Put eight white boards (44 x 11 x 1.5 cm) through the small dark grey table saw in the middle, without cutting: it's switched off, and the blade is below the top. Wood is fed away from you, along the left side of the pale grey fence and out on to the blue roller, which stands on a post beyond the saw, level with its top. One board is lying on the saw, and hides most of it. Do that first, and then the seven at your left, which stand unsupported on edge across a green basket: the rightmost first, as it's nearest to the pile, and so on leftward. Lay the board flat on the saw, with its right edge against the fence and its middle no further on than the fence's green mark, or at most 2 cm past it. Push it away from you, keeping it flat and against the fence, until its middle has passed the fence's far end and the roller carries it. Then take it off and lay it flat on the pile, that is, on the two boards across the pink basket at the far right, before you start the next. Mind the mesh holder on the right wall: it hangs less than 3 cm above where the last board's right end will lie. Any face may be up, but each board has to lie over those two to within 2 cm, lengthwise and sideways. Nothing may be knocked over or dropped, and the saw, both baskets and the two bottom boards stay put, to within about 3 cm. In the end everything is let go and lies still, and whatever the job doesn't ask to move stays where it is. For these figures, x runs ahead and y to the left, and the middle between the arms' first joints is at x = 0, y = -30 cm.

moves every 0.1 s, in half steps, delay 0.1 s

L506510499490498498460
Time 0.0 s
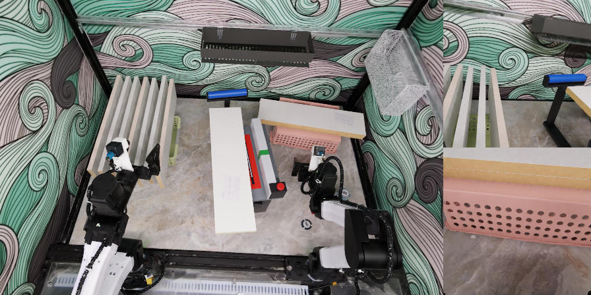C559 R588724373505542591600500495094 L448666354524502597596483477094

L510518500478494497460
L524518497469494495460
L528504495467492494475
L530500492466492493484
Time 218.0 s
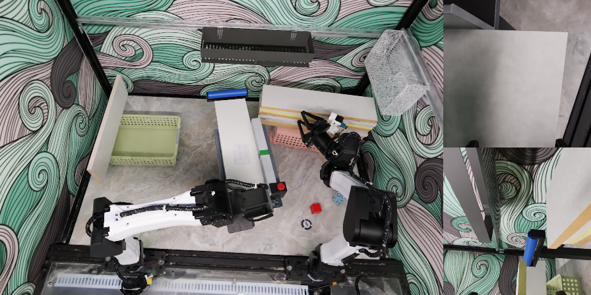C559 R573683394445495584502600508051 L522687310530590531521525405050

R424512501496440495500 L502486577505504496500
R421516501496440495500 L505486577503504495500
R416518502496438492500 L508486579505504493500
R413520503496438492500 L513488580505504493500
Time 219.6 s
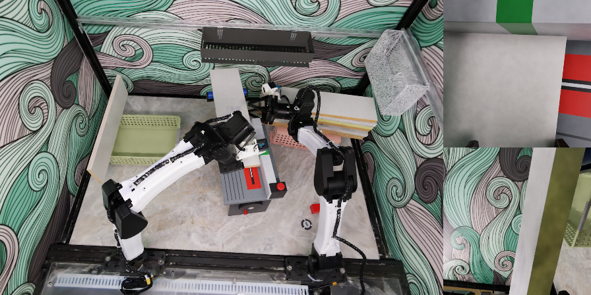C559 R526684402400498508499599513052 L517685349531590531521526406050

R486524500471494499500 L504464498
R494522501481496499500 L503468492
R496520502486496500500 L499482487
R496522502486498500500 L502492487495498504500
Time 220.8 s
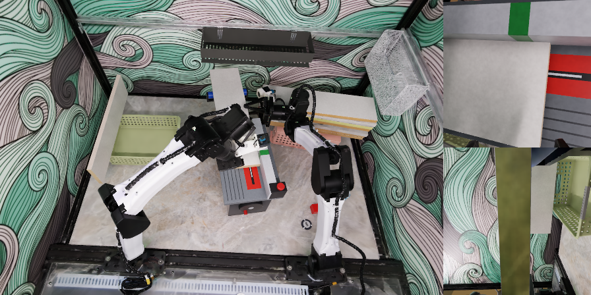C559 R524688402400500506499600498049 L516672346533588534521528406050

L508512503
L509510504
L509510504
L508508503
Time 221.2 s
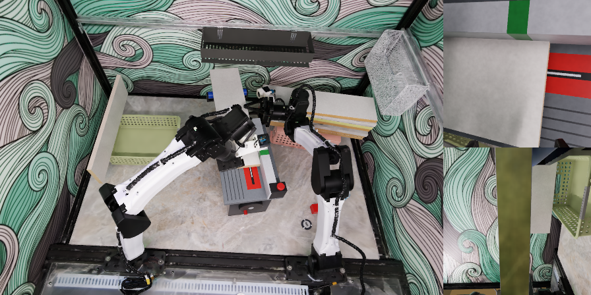C559 R524688402400500506500600499049 L516673346532588534522528406050

L506504502
hold
hold
hold
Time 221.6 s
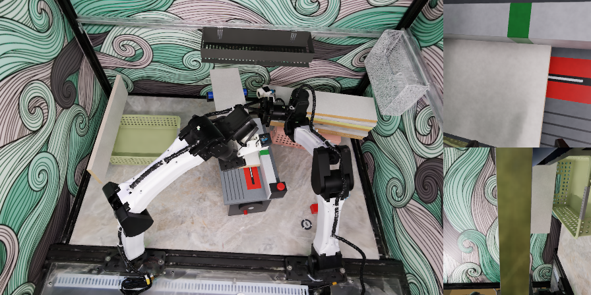C559 R524688402400500506500600499049 L517674346532589533523527406050

hold
hold
R500498500500500500460
R500498500500500500460
R500498500500500500472
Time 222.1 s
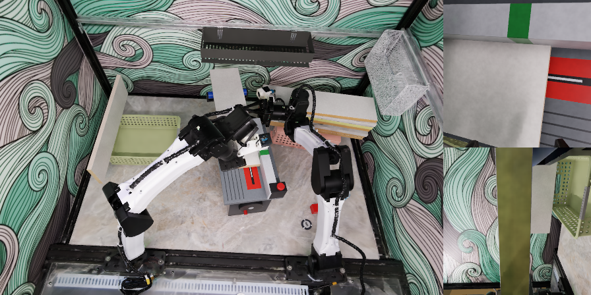C559 R524688402400500506500600499022 L517674346532589533523527406050

R500500500499500502485
R500500500499500502485
R500500500500500500485
R500478500
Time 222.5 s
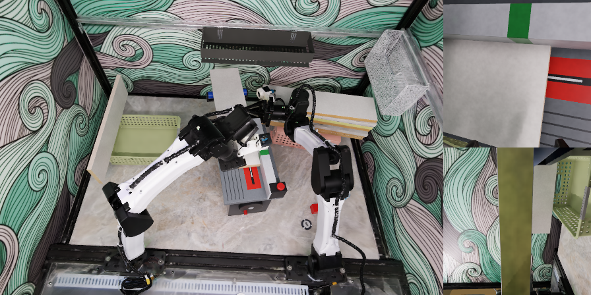C559 R524688402400499506499600499015 L517674346532589533523527406050

R500456500502500501490
R496446499
R494434498
R494436498
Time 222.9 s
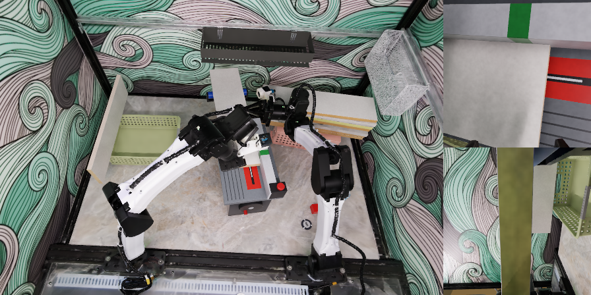C559 R524687402400500506500600498015 L517674346532589533523527406050

R495438497
R498442496509502501490
R498442496509502501490
R498442496509502501490
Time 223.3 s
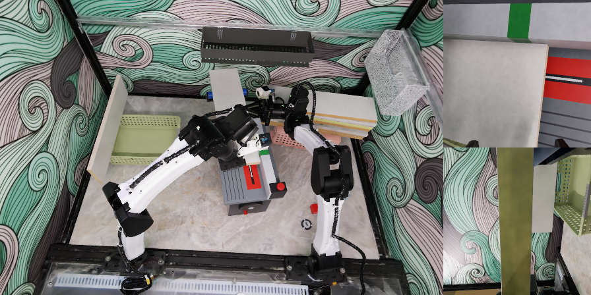C559 R523687403400500505500600495015 L517674346532589533523527406050

R498442496509502501490
R499444494510502502490
R500448493513500502490
R502452494515500503490
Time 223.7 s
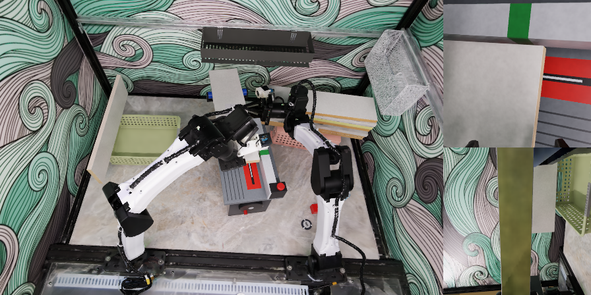C559 R523685403400501506500600492015 L517674346532589533523527406050

R503462495515500503490
R502476497513500502490
R502492501509500501490
hold
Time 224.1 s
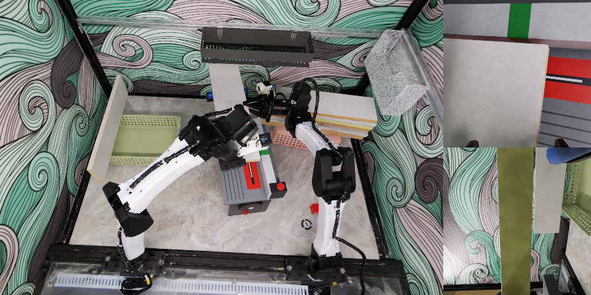C559 R523679402400499506499600497015 L517674346532589533523527406050

R500504503
R502506504
R500508503
R500508503
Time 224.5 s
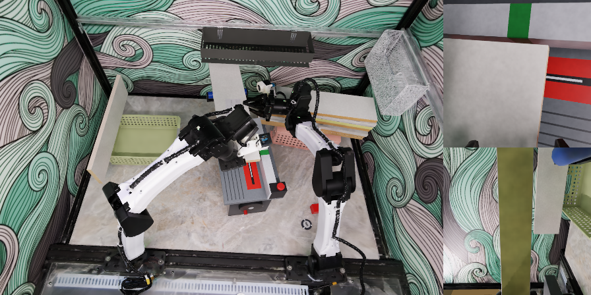C559 R523679402400499506499600499015 L517674346532589533523527406050

R500510503
R500510503
R500510503
R500510503
R501504523490516500490 L486502510500496497482
R502500543483530500490 L473502518501492496482
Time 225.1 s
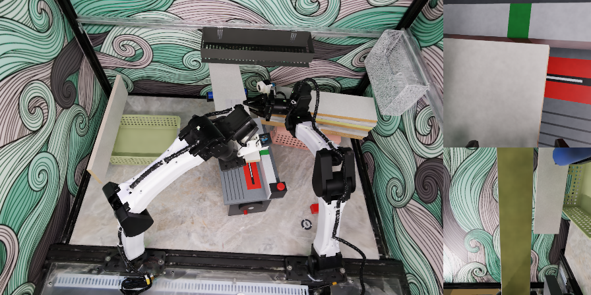C559 R523678402400499506499600500015 L517674346532589533523527406046

R508490562479544502490 L454506527499486494490
R515480574478556504490 L439496531502480490500
R525470569481562506490 L426488533502478487500
R535464561483564507490 L419496529499476487500
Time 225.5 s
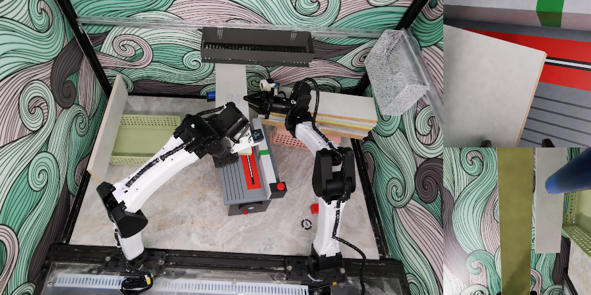C559 R524679409402499522498600496015 L511676351529589536530527408033

R548458543489562509490 L418506530495476489500
R555454526497560508490 L419508532496476488500
R547460513505548506490 L443498526500480486500
R546462508511544505490 L443490526503482485500
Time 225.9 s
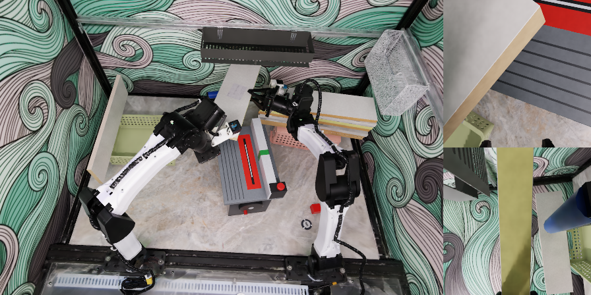C559 R529678416412501548495599488015 L497679357525589537543524413033

R550460505514544505490 L439490528503480485500
R549458500517542504490 L437494527503480485500
R553448498521542505490 L429496531502478487500
R554440499525542506490 L431496530504480488500
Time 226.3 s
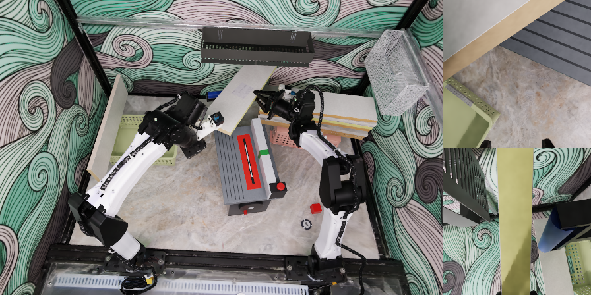C559 R534680417423504564493599486015 L486680362524589540554522418033

R554436496528542505490 L432494531505480486500
R557434496528542505490 L429498531504480488500
R559434495528542505490 L428496533505480486500
R561434494529542503490 L427496535505478486500
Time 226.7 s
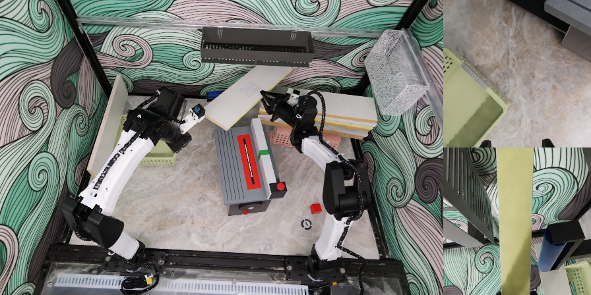C559 R541681417436504577492599488015 L474682368521588542565519427033

R565432491529542503490 L426498533504478488500
R570432488529542503490 L427498532505480489500
R572430487529542503490 L427500532505480489500
R558428487530532502490 L451500522504486491500
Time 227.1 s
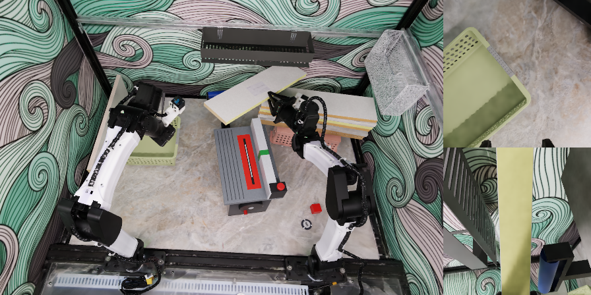C559 R548682417450505587491599490015 L460683374518588545576517437033

R562428485530532502490 L451502524504486491500
R567430481530534502490 L446504528502484490500
R575432477529538503490 L433510536502480490500
R563430480529532503490 L445512530501484491500
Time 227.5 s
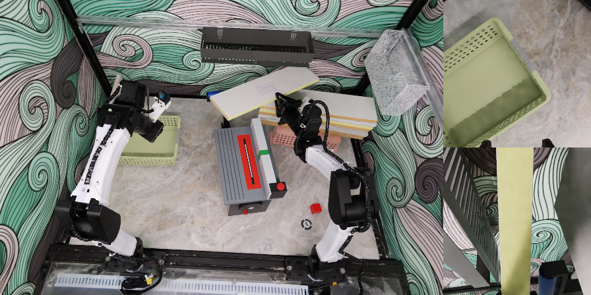C559 R556682416463505593491599491015 L450683378516587547583515446033

R566430478530534502490 L449508531501486491500
R572430474532536503490 L445506533502484490500
R579432470530538502490 L433506541502480490500
R566430475530532502490 L444498534506484492500
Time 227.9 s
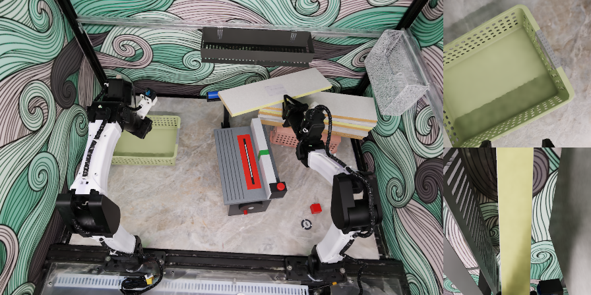C559 R564683414477505597491599493015 L440687383513588546588511454033

R569430475530534502490 L449494535507484493500
R571434472530536502490 L445492537507482490500
R577438466530538502490 L431494542507478490500
R584442463530542502490 L417500545505472489500
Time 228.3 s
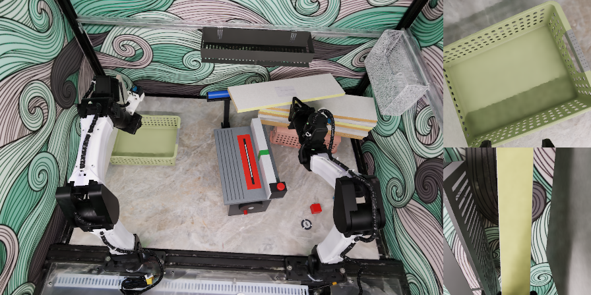C559 R572684413491505599490599494015 L430688388510588547592509463033

R588444464530544502490 L419504543502472490500
R584444463530544499490 L430500541505474489500
R578454464527542497490 L428500540505476489500
R574462467525540496490 L428502537505474489500
